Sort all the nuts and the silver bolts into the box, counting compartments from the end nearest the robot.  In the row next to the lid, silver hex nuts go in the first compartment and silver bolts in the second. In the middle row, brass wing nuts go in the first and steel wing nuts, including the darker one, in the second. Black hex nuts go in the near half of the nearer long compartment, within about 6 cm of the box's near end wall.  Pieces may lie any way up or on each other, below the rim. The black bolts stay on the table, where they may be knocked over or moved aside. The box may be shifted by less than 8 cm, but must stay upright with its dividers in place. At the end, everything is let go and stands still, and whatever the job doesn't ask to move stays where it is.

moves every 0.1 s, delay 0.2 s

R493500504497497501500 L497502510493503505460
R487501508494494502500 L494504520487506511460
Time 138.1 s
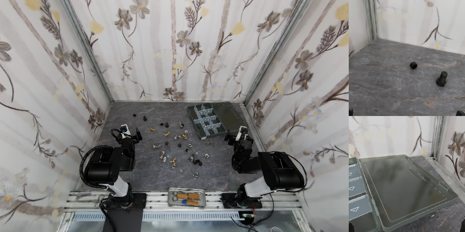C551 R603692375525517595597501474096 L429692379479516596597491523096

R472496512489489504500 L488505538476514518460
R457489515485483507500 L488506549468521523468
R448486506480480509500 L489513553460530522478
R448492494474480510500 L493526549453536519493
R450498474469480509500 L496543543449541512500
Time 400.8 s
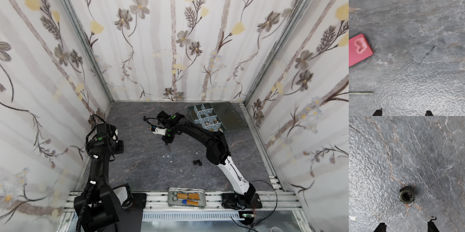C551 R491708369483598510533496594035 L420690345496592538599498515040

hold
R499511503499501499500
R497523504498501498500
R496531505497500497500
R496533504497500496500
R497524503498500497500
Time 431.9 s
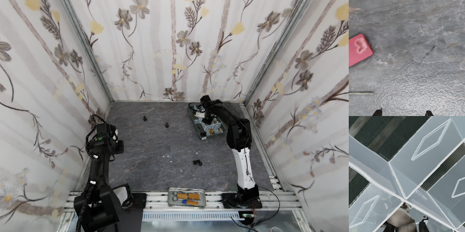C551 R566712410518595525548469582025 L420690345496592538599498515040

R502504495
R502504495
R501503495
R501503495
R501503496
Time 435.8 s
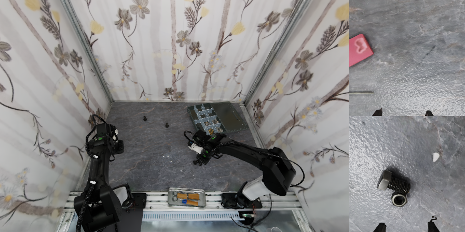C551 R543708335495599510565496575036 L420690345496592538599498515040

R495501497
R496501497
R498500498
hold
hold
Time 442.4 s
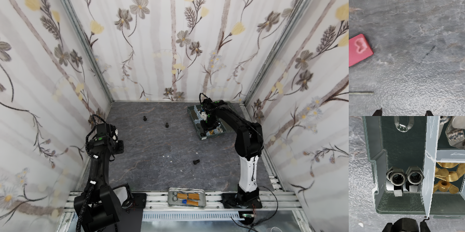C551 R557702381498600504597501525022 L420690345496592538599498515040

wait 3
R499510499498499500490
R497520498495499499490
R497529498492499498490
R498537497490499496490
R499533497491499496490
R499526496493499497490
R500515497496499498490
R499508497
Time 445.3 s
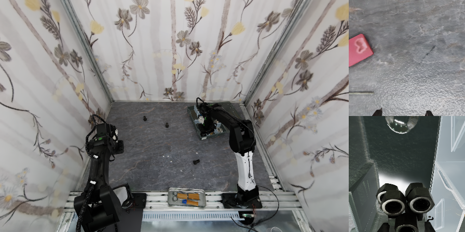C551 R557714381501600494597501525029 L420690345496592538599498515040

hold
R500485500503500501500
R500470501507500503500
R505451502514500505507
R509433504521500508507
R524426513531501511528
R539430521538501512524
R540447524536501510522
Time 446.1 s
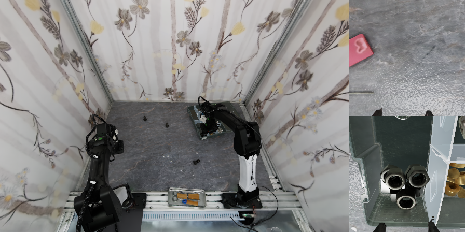C551 R558705378499600501597501526042 L420690345496592538599498515040

R530459528532500508511
R509471527524498506506
R497479523517497505500
R494481519512497505500
R495481515510498504500
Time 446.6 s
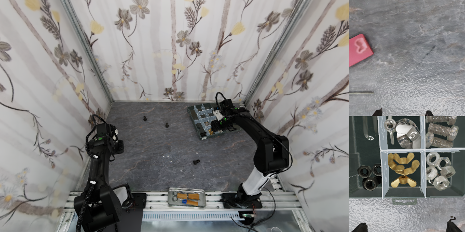C551 R573693380493595530597500523070 L420690345496592538599498515040

R495482513509499504500
R496482512509500504500
R497483511508500503500
R498485508506500503500
R499490505504500502500
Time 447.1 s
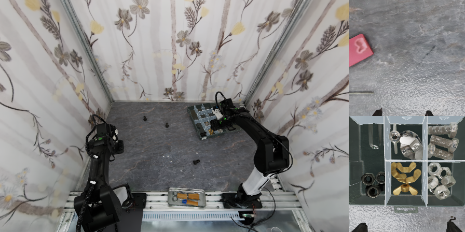C551 R571691383490593534597501526070 L420690345496592538599498515040

R500494503
R501496502
R501497502
R501497501
R500498501
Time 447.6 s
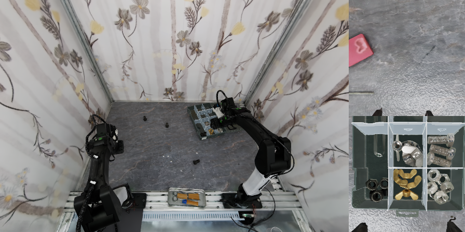C551 R571689385488592538597502526070 L420690345496592538599498515040

hold
hold
hold
hold
hold
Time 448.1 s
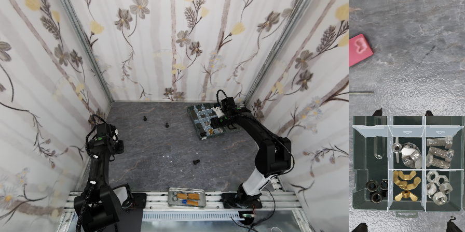C551 R571688385488591539597501526070 L420690345496592538599498515040

hold
hold
hold
hold
hold
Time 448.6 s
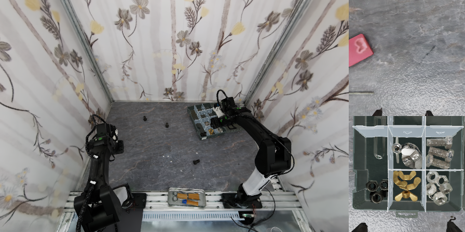C551 R571688385488591539597501526070 L420690345496592538599498515040

hold
hold
hold
hold
hold
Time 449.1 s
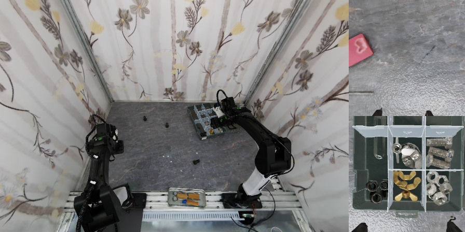C551 R571688385488591539597501526070 L420690345496592538599498515040

done
